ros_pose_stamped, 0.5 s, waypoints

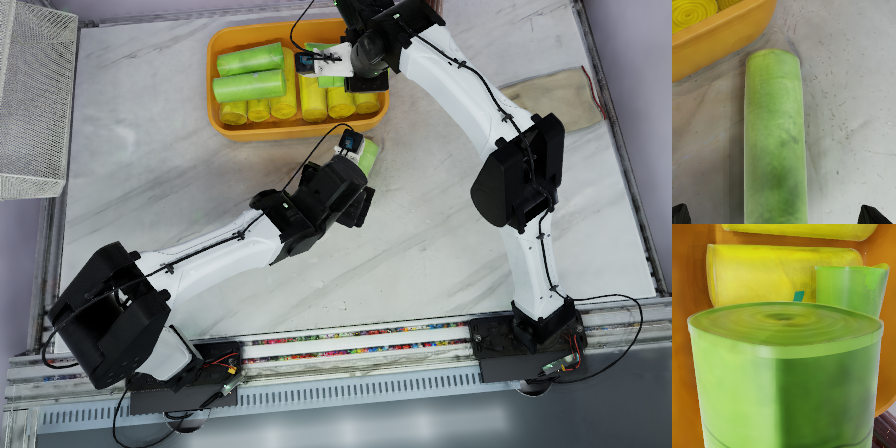R 471 -41 152, 39 17 -90, 92 -1 39, 41. L 280 -5 99, 57 -34 -75, -50 -86 1, 78. Camera -45 31 909, 30 -2 -95, -9 -100 -1
right_pose: {position: {x: 0.4714, y: -0.0412, z: 0.1516}, orientation: {x: 0.682, y: 0.698, z: 0.203, w: 0.080}}
right_gripper: {position: 0.0412}
left_pose: {position: {x: 0.2796, y: -0.0052, z: 0.0994}, orientation: {x: 0.902, y: -0.243, z: 0.343, w: 0.095}}
left_gripper: {position: 0.0776}

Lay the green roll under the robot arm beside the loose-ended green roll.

right_pose: {position: {x: 0.4893, y: -0.0205, z: 0.1135}, orientation: {x: 0.682, y: 0.698, z: 0.203, w: 0.080}}
right_gripper: {position: 0.0000}
left_pose: {position: {x: 0.2795, y: -0.0052, z: 0.0993}, orientation: {x: 0.903, y: -0.243, z: 0.342, w: 0.095}}
left_gripper: {position: 0.0782}
